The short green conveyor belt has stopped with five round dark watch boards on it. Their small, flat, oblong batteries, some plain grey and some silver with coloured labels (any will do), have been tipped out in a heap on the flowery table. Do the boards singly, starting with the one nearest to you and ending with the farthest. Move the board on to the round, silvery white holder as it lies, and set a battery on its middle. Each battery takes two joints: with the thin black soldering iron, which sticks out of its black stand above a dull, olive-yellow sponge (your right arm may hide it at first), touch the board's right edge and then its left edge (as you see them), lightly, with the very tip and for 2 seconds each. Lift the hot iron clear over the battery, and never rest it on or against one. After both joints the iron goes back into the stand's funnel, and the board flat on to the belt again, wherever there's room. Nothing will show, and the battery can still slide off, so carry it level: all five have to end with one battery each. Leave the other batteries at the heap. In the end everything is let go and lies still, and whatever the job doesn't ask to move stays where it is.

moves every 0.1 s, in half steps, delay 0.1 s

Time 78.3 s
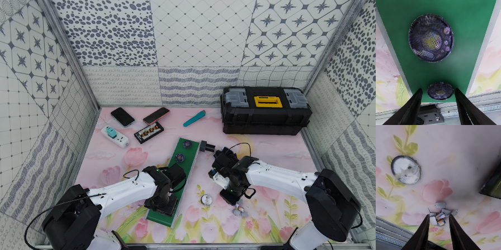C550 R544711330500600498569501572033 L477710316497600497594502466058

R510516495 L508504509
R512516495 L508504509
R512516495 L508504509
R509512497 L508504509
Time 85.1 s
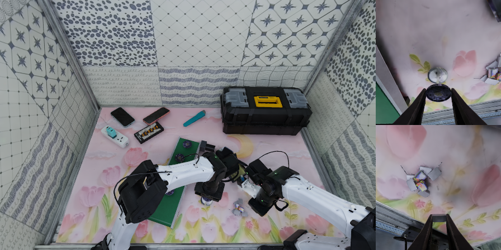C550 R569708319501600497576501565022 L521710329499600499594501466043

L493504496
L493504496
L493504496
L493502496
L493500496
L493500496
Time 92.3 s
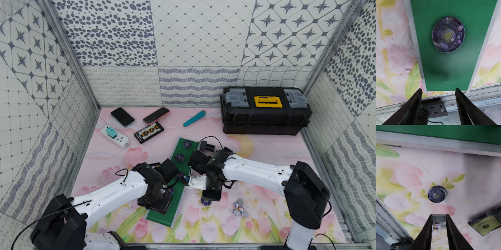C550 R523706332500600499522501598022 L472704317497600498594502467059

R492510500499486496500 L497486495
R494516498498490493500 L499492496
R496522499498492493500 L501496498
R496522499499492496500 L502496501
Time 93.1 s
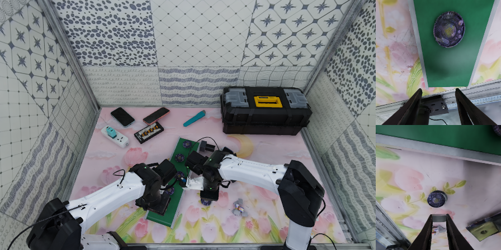C550 R521708333500600499517501598022 L471703315497600498594502466059

R501516498499494496500 L505496504
R501516498499494496500 L503498503
R501516496499494496500 L503498503
R501516496497494495500
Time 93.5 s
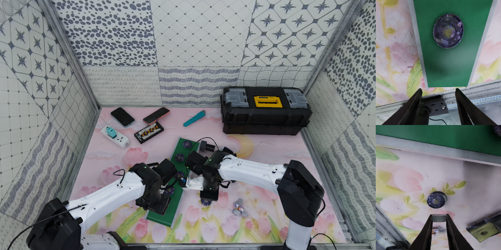C550 R521708333500600499517501599022 L471703316498600499594502466059

R501514496499494496500
R501508498
hold
hold
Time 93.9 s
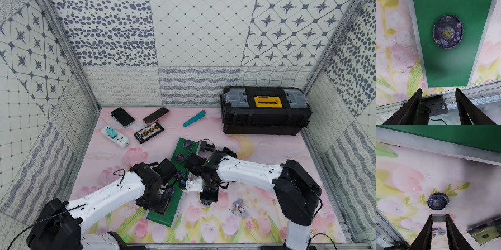C550 R521710332502600498515502599022 L471702316498600499594502466059

hold
hold
R497510497
R494518494
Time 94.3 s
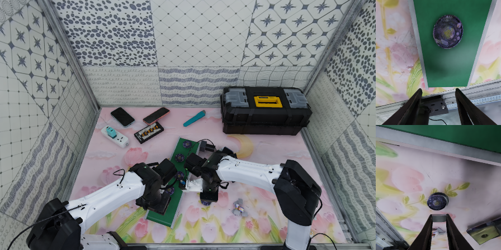C550 R521710332502600498514501599022 L471702316498600499594502466059

R494522492
R495522494
R496520499
R497516501
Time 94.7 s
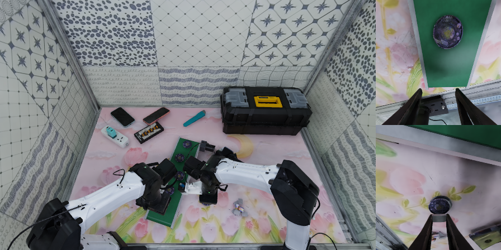C550 R521713331503600498513501599022 L471702316498600499594502466059

R497516501
R498518499
R498516499
R500510500
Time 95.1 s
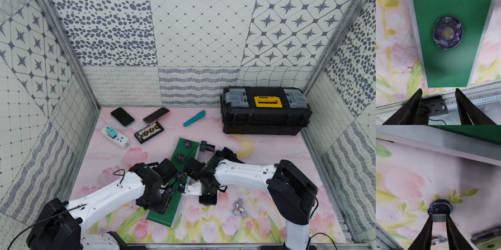C550 R521716331502600498513501599022 L471702316498600499594502466059

R497504501
hold
hold
hold
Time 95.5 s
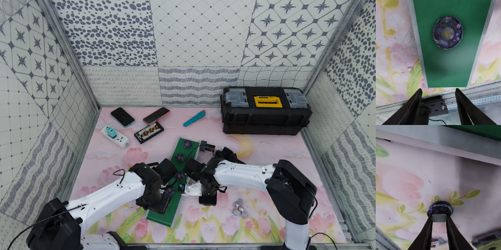C550 R520717331502600499513501599022 L471702316498600499594502466059

R500502500498504499516
R500502500498504499516
R500500500500502500510
hold
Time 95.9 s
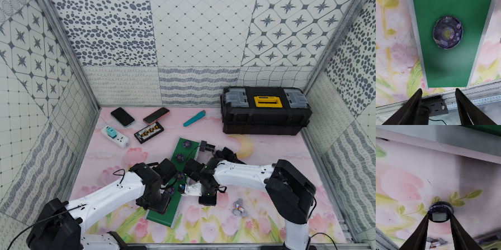C550 R521717331503600498514501599037 L471702316498600499594502466059

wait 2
R500482500
R498466499
R499450502
R497434503
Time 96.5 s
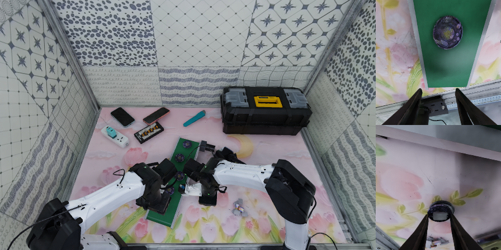C550 R521717331504600498514502599037 L471702316498600499594502466059

R507426513503510503500
R517422518503518503500
R533416534503532503500
R546410546505544506500
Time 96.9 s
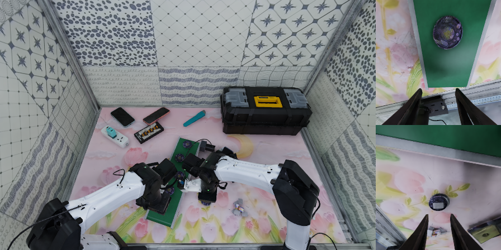C550 R520709332503600498518501598037 L471702316498600499594502466059

R556404555505552506500
R557402553505554506500
R555402551505554506500
R556406549505554504500
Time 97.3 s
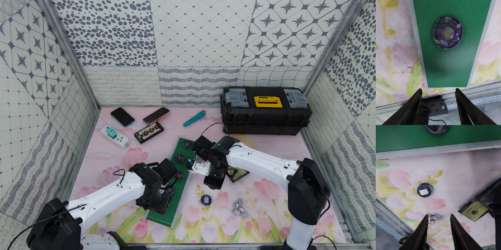C550 R527696342499600500542500591037 L471702316498600499594502466059

R559408546503556503500
R560408544503556503500
R561416538503556505500
R563428532503556503500
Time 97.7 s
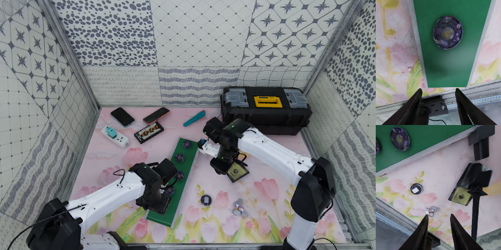C550 R535684351497600503566500575037 L471702316498600499594502466059

R569444526503556503500
R571454522505554504500
R555462513505540504500
R550472507507532504500
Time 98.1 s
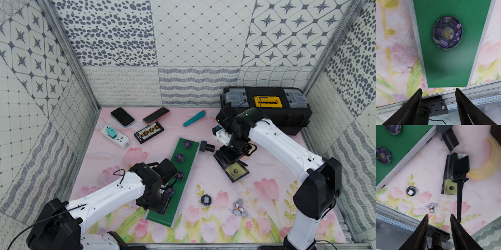C550 R544678356497600503584501554037 L471702316498600499594502466059

R545482504507528504500
R546490502507526504500
R542494505507524504500
R534494506507520504500
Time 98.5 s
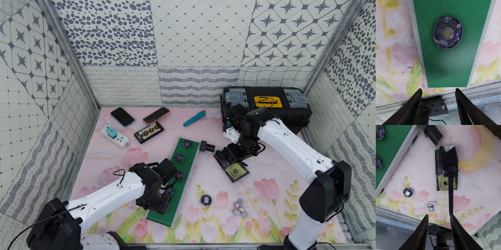C550 R551678355497600503591501542037 L471702316498600499594502466059

R521490507507512504500
R517490505510510503500
R517492505510510503500
R522492505509512505500
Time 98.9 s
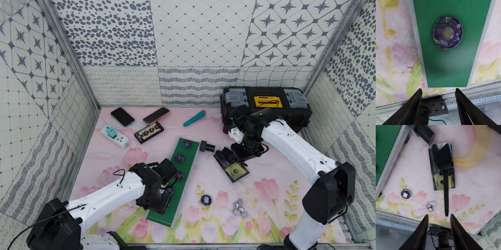C550 R554679355497600504593501536037 L471702316498600499594502466059

R525492506510512503500
R523492507510512503500
R515490505508508502500
R511488506508506502500
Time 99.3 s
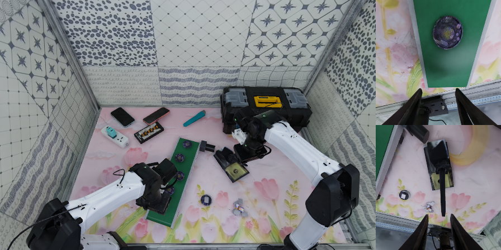C550 R556680355497600505595501532037 L471702316498600499594502466059

R508486507508504502500
R509486505508502502500
R509486505508502502500
R509486505508502502500
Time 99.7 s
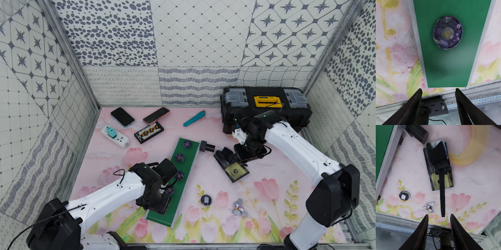C550 R557680355497600505595501531037 L471702316498600499594502466059

R507488504506502502500
R503492503
hold
hold
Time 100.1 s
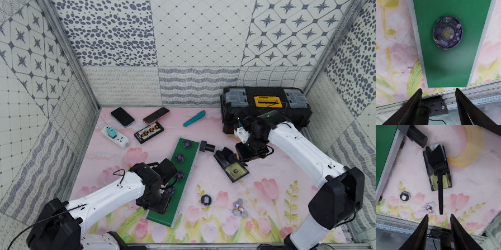C550 R557678356496600508595502530037 L471702316498600499594502466059

hold
R499514510
R498528520
R495554536500498500500
R491570541498496499500
